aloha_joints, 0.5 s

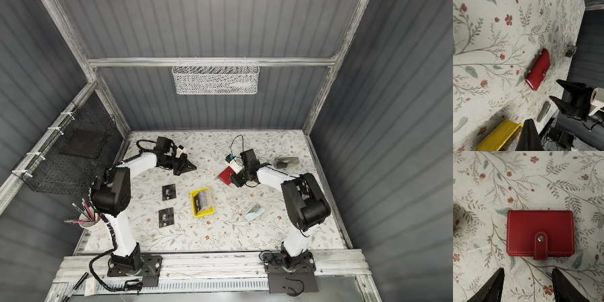R joints 22 100 58 -15 -14 -19, 369 -107 66, 39 42 -82, 72 -69 -2, 49. L joints -11 114 77 -27 48 -34, 407 96 101, 13 -79 -60, 12 -59 80, 0. Camera -124 -59 886, 63 -1 -78, -2 -100 -1
[-0.199, 1.984, 1.340, -0.468, 0.843, -0.597, 0.00, 0.382, 1.745, 1.016, -0.264, -0.239, -0.337, 0.51]

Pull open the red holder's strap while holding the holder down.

[-0.208, 1.980, 1.336, -0.449, 0.866, -0.614, 0.00, 0.367, 1.717, 0.994, -0.204, -0.242, -0.321, 0.40]
